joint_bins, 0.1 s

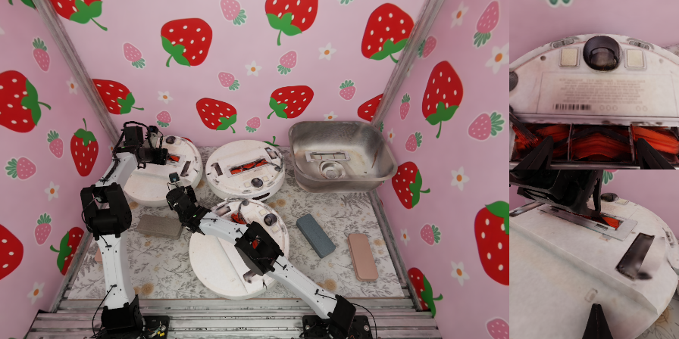R joints 57 165 141 5 30 9, 481 250 70, 88 39 -28, 40 -91 0, 0. L joints 7 138 122 -31 11 14, 626 352 107, 68 -11 -72, -18 -98 -1, 78. Camera -132 -45 908, 65 -1 -76, -1 -100 1

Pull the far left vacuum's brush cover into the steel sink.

128 128 128 128 128 128 0 128 127 127 129 130 128 116
